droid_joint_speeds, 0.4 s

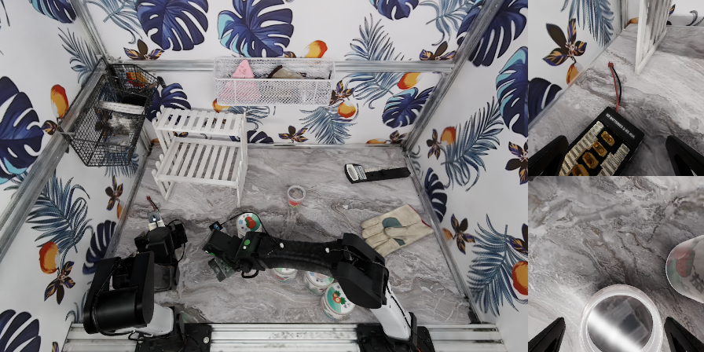R joints 70 125 99 -40 15 28, 215 161 65, 36 28 -89, 62 -78 0, 93. L joints 9 84 9 49 -16 -2, 312 405 59, 80 42 -43, 42 -90 -10, 94. Camera -118 61 892, 62 0 -78, 0 -100 0

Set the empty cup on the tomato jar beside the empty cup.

[0.00, 0.04, -0.04, 0.08, 0.00, 0.00, 0.01, 0.00, 0.00, 0.00, 0.00, 0.00, 0.00, 0.01]
